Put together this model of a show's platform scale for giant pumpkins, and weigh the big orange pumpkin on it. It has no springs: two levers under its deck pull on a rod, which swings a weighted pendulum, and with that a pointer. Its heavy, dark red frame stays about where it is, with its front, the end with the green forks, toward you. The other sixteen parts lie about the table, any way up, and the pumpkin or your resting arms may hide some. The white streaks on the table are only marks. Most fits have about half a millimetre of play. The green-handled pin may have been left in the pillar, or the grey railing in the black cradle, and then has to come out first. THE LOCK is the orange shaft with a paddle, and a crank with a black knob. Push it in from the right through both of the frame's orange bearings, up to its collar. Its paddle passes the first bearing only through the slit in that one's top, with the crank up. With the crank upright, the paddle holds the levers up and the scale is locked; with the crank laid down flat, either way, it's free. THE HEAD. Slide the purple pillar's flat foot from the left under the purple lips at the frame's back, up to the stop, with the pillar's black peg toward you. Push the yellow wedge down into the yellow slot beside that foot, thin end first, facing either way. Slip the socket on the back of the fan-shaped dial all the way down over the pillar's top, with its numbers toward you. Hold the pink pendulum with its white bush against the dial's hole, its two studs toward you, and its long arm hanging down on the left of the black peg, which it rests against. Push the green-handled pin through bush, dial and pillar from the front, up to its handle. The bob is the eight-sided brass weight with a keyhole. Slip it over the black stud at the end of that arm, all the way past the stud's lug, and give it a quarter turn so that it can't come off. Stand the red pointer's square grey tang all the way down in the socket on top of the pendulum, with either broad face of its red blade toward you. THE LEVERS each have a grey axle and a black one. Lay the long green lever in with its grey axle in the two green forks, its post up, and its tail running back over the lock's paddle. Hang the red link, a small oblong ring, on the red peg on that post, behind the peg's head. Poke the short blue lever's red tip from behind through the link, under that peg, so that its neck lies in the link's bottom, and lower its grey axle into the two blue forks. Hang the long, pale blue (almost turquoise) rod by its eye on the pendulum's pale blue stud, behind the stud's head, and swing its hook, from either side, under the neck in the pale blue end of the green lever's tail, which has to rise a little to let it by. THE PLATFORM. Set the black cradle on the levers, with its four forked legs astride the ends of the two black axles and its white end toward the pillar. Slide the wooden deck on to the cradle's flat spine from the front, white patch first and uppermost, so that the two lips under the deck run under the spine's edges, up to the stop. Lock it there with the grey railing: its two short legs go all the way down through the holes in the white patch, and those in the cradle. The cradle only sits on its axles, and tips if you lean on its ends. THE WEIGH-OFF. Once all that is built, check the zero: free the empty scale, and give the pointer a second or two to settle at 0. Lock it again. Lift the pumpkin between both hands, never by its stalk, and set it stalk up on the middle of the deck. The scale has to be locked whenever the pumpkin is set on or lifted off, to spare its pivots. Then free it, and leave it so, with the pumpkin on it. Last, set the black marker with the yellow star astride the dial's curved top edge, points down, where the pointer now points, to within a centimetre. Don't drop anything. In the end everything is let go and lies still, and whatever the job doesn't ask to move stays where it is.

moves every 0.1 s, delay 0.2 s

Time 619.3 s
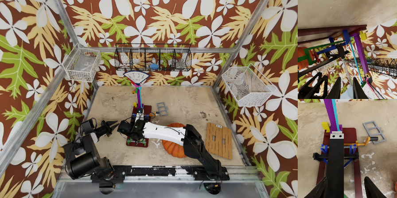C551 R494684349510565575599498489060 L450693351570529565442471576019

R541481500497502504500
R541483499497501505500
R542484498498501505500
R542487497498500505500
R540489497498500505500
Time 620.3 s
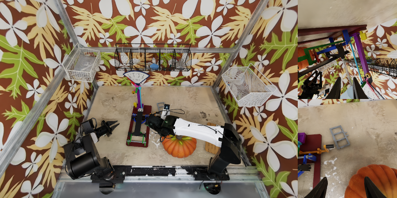C551 R533679349518568571598496480060 L450693351570529565442471576019

R538498494498499505500
R538499494498499505500
R538500494498498505500
R538502493498498504500
R537503493498498504500
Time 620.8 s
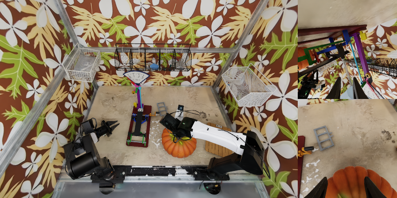C551 R550679347519569570597497476060 L450693351570529565442471576019

R536504493498497504500
R535505493498497504500
R534506492498497504500
R532507492498496504500
R528507493499496503500
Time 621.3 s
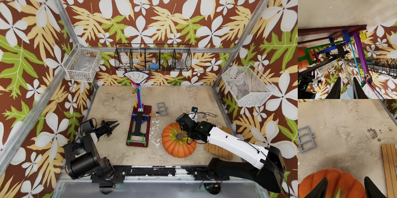C551 R571681344521570568596498472060 L450693351570529565442471576019

R528508493499496503500
R528509493499495504500
R530510493499495504500
R529511492499494504500
R526511493500493503500
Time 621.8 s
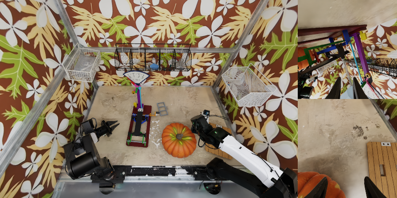C551 R586685341524572565595497468060 L450693351570529565442471576019

R526513493500493503500
R512508498501491503500
R511508498501491503500
R513509498502490503500
R521513495502492503500
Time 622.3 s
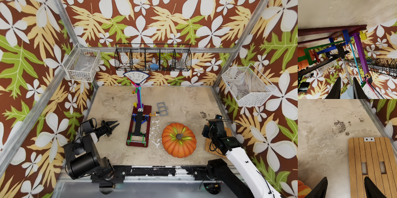C551 R602690336526574562594497465060 L450693351570529565442471576019

R522516494502492503500
R518515496504490503500
R514513499505489502500
R512515499505488502500
R510513501506488501500
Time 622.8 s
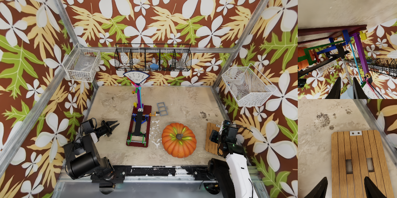C551 R618699328529578556591497458060 L450693351570529565442471576019

R509511502507488500500
R505507505507488499500
R502505508508489499500
R501503509508490499500
R501503509508491499500
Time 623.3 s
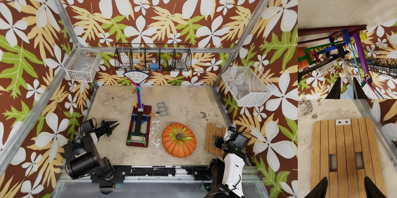C551 R624707324526579555591498460060 L450693351570529565442471576019

R500501509508492499500
R500500509508492498500
R499497510507493498500
R498497513507493498500
R497498515507493499500
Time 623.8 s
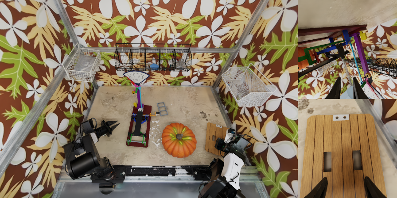C551 R626710322525579556592498461060 L450693351570529565442471576019

R497500516507494499500
R497498515507494499500
R497495514508494499500
R498492513508495498500
R497492511507495499500
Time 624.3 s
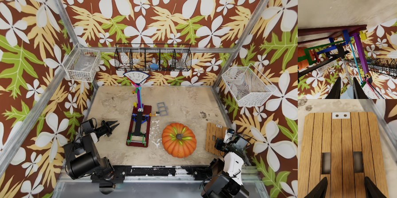C551 R626713324524579556593498463060 L450693351570529565442471576019

R496493511507495499500
R495494510507496500500
R496495509506496500500
R496496506504497500500
R498496504502498500500
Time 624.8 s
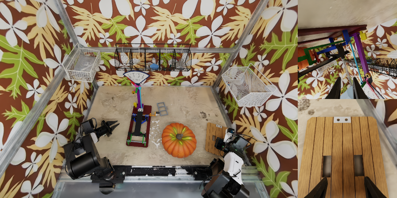C551 R626712325523577559593499464060 L450693351570529565442471576019

R499498502
hold
hold
hold
R502504504
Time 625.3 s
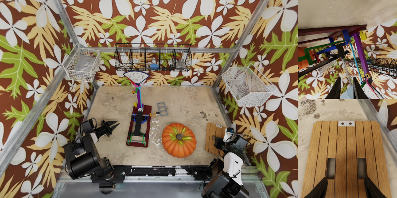C551 R625711326522576562594500466060 L450693351570529565442471576019

R503508509
R505511512
R507513510
R509507507500504499500
R510505506501504498500
R510503506502504498500
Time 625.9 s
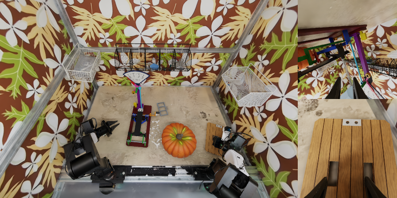C551 R624716330518578561595502470060 L450693351570529565442471576019

R509505505501504498500
R507507504500504499500
R507507504500504499500
R507507504500504499500
R507506503500504499500
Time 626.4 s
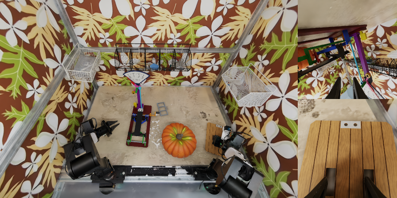C551 R626718333519576562595501469060 L450693351570529565442471576019

R506504501500504499500
R505502499500504499500
R504502498499503499500
R503503497499503499500
R503503497498503499500
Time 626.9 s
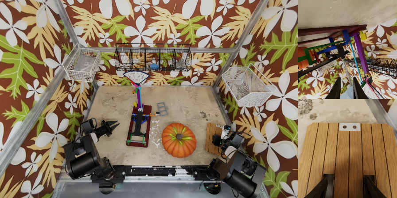C551 R627718334520576563595501469060 L450693351570529565442471576019

R502503497498503500500
R502503497
R501502498
hold
hold
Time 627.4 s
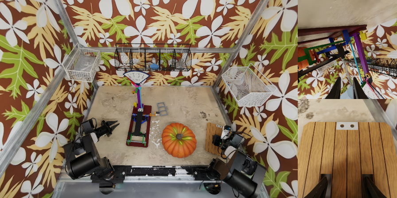C551 R628719333522576561594500466060 L450693351570529565442471576019

hold
R500500500500500500460
R500500500500500500460
R500500500500500500460
R500500500500500500460
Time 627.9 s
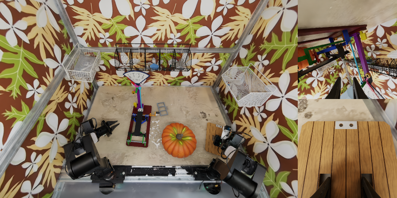C551 R628719333522576561594500466048 L450693351570529565442471576019

R500500500500500500460
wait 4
R500494499
R501488499
R501480499
R502472502
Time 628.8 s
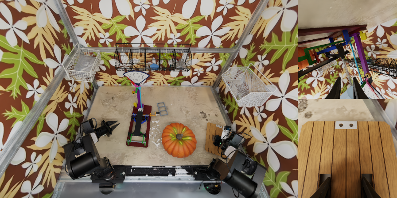C551 R627719333522577560594500466048 L450693351570529565442471576019

R502466504
R499466504
R492465504
R486462504499499501490
R475452506499498501490
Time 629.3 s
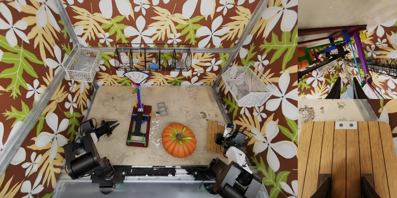C551 R627709333523576561594499466048 L450693351570529565442471576019

R468445506500499501490
R461445504499500502490
R459449500498502502490
R457455495497504502490
R456458493497506501490
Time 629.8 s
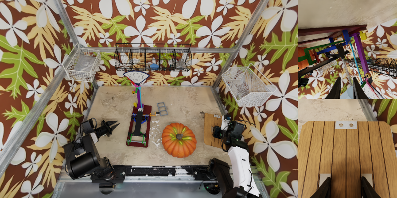C551 R612688339515575565597501476048 L450693351570529565442471576019

R462464491498508500490
R470468492499510499490
R477474493500511499490
R490480495501511499490
R487478496503510499490
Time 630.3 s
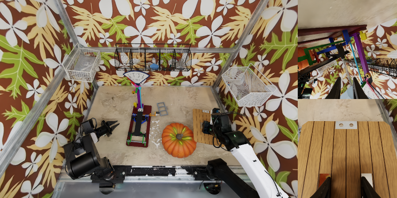C551 R590676337510577562598502481048 L450693351570529565442471576019

R482477496503508499490
R471472497504505499490
R481477499504506499490
R484480499504508499490
R481481497504507499490
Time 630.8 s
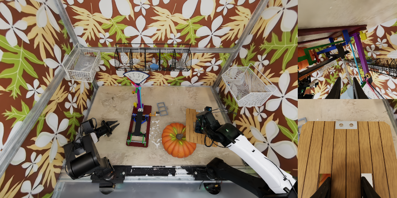C551 R577671336510579560598501482048 L450693351570529565442471576019

R471477497505505498490
R479480499505505499490
R481482499505506499490
R479483498505505499490
R470481497505503498490
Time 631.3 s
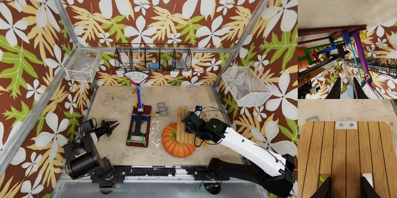C551 R566669334511579560598501481048 L450693351570529565442471576019

R478484499505503498490
R480485499505504498490
R478485498505504498490
R469484498505503498490
R477487499505502498490
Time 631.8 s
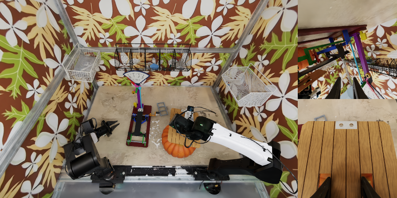C551 R552666332512579560598501480048 L450693351570529565442471576019

R479488499505502498490
R478488498505502498490
R467487497505501498490
R477489499505501497490
R479491499505501497490
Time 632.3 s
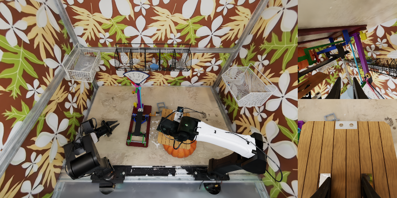C551 R536665330509579560598502482048 L450693351570529565442471576019

R478491498505501497490
R468491497505500497490
R477493498505500497490
R478495498505500496490
R477494498505500496490
